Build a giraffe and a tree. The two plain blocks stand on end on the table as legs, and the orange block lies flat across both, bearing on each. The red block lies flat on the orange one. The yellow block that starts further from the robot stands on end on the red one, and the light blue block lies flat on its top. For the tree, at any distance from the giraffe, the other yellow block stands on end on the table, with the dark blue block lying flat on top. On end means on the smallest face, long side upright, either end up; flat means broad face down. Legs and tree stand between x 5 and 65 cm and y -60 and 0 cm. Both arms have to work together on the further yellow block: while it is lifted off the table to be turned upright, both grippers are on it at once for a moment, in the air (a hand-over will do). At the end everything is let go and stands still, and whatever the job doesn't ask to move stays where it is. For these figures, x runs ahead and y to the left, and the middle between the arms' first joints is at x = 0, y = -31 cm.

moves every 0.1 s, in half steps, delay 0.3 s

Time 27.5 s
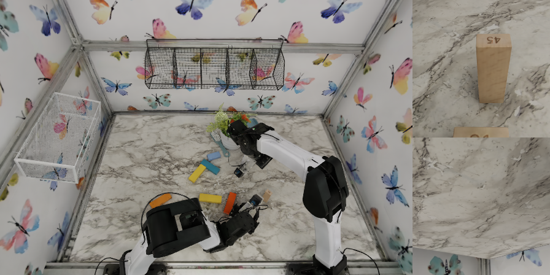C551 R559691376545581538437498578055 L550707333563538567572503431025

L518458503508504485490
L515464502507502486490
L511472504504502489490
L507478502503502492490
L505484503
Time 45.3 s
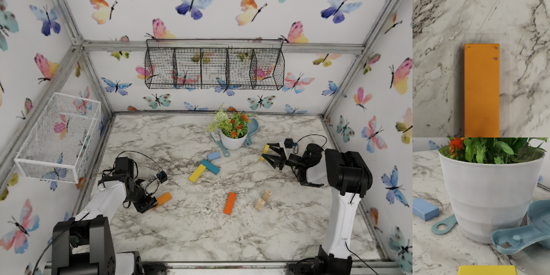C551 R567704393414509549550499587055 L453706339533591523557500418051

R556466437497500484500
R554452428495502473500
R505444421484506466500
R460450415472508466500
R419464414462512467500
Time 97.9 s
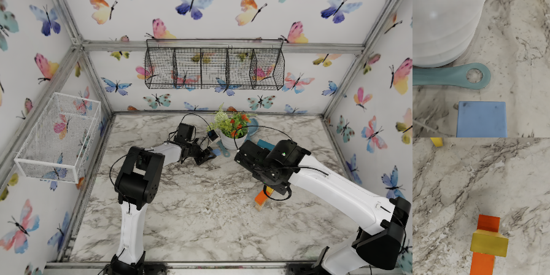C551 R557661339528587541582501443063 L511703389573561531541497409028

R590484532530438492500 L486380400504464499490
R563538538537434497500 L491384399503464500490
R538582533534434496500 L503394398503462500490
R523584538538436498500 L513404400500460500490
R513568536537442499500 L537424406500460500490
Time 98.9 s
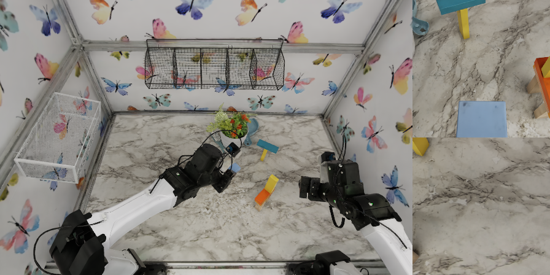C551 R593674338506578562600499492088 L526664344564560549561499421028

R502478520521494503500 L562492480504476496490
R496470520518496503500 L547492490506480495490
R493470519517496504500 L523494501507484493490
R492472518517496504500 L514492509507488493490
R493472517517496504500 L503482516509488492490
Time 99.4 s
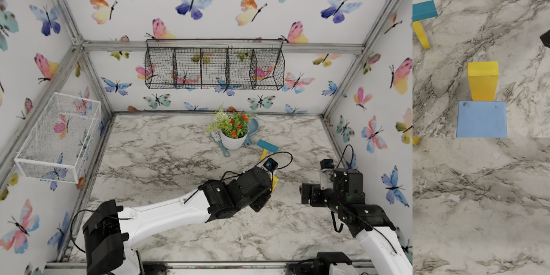C551 R596681338503577564600498498088 L548662331560562552566499425028

R493472517514496504500 L502476514508490491490
R495476512513498502500 L502474514509490489490
R498484510508498503500 L502474514509490489490
R498488507507500502500 L502474514509490489490
R500492503 L501474513508490491490
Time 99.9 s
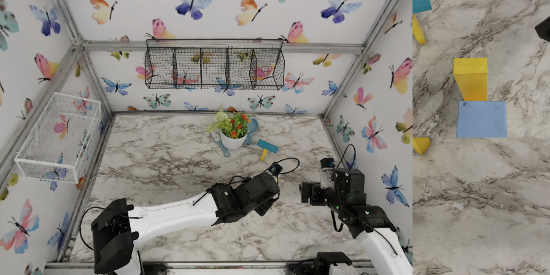C551 R595680339501574567600499499088 L550665330557563552567500426028

L501478510506492492490
L500482506505494493490
L498486504504498496490
L499490501
L497494500
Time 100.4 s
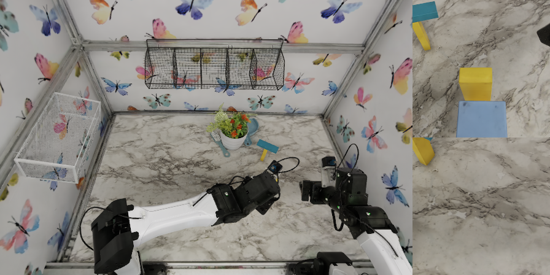C551 R595678341501571570600500499088 L550664332557560556570500428028

L496496498
L497496497
L497496497
L496498498
hold
hold
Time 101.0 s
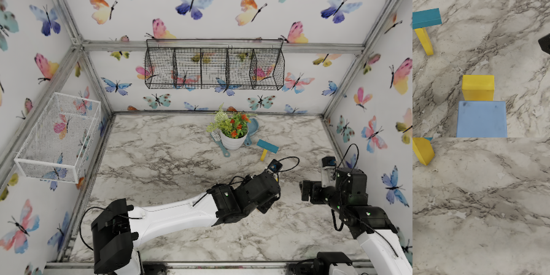C551 R595678341501571570600500499088 L550662332558558558571500429028

L499506499
L499508499
L499506499
L499506499
L500506500
L500506500
L500504500
L501504499
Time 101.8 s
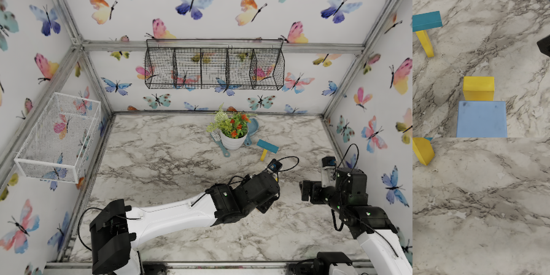C551 R595678340501572570600500499088 L550661332558558558570500429028

L519506518
L536508538
L549512550
L552512558
L541508552
L537502545
L530500537500500494490
L526502530502498493490
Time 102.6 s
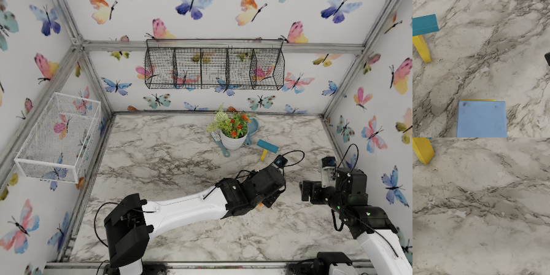C551 R595678340501572570600500499088 L556665339557560557570501428028

L521506524502498493490
L517508519502498493490
L515510516
L510516515
L508524515
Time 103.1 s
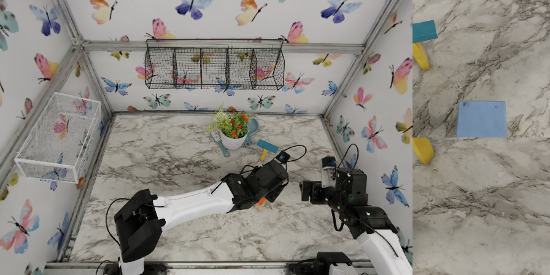C551 R595678340501572570600500499088 L559666342558559556570500428028

L505528514
L506524513
L506520513
L506518513
L506518513
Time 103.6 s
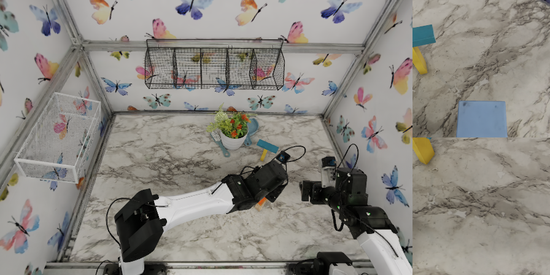C551 R595678340501572570600500499088 L560667342559557557570500428028

L503518513
L504516510
L502508506
hold
hold
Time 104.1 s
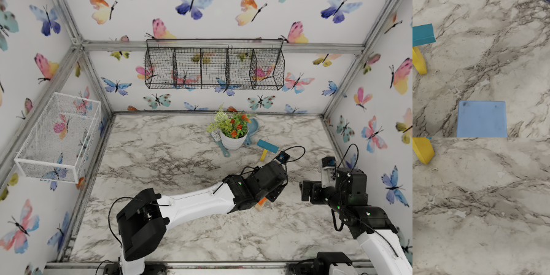C551 R595678340501572570600500499088 L560668343558558557570500429028

hold
L499504501499500501490
L497508500
L497508500
L497506500
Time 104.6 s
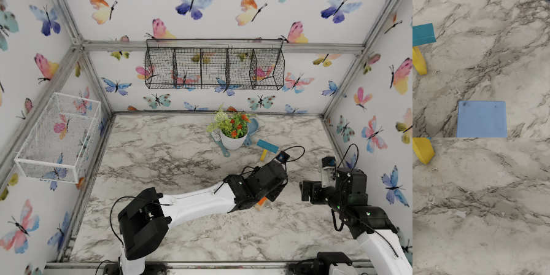C551 R595678340501572570600500499088 L560669344558557557570499429028

L499504499500500503527
L497504500500500503527
L497504500500498503524
L497504500
L497504500
hold
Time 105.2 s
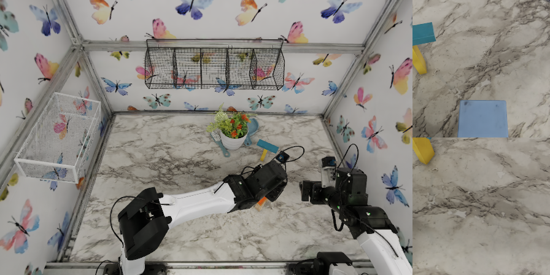C551 R595678340501572570600500499088 L560669344559558557570499429054

hold
L492490491
L488480484
L478454472
L467426465
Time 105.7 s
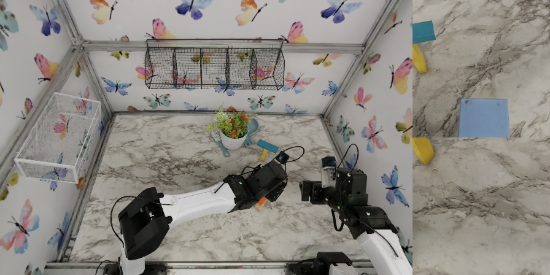C551 R595678340501572570600500499088 L560670344558558557570500429054

L462384457
L460354455502500493500
L470362463502500493500
L474386470
L476434473499500499535
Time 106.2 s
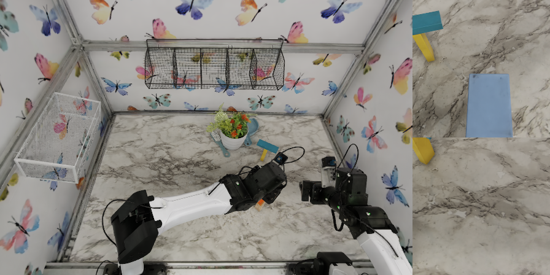C551 R595678340501572570600500499088 L555661339556561557571501429054

L479462476499502501535
L484472479500502500519
L488466484
L492460485503502492500
L494458487503502492500
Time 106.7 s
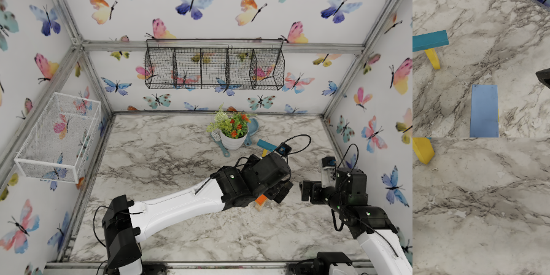C551 R595678340501572570600500499088 L553651337556561557571501429088

L495458488503502492500
L495458488503502492500
L496460490503500492500
L498470494503500492500
L500486497
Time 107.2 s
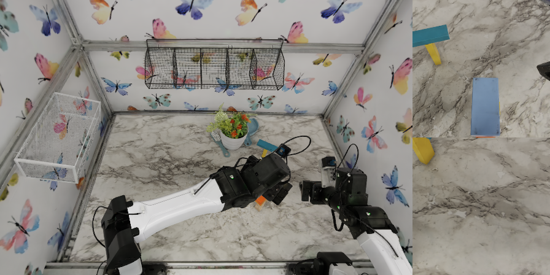C551 R595678340501572570600500499088 L552650336556561556570502429089

hold
L503508503
L503508503
L504508502
L504508502
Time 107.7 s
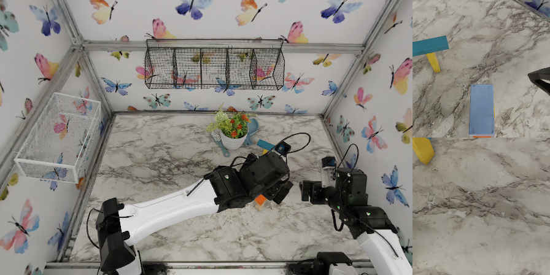C551 R595678340501572570600500499088 L551645335558558557570500429089

L504508502
L504508502
L503508503
L501510501
L501510501
L501510501
L500510500
L500510500
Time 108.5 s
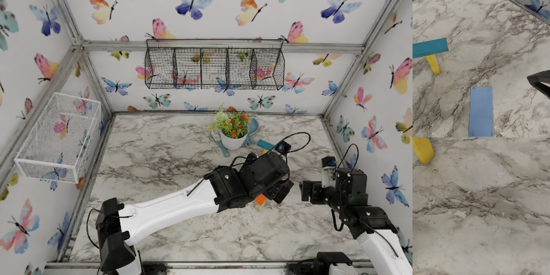C551 R595678340501572570600500499088 L552645335558557557570499429089

L500506500
hold
hold
hold
hold
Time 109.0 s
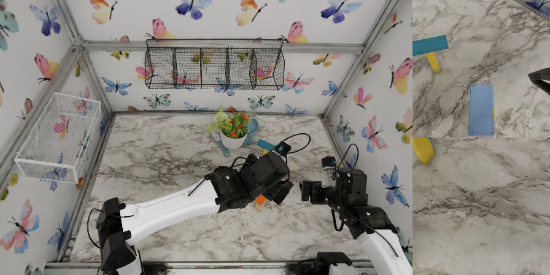C551 R595678340501572570600500499088 L552646335558558557570500429089

hold
hold
hold
hold
hold
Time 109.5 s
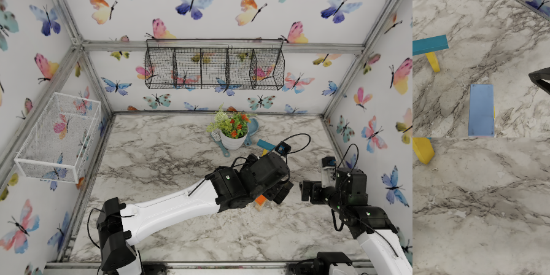C551 R595678340501572570600500499088 L552646335558558557570500429089

hold
hold
hold
hold
hold
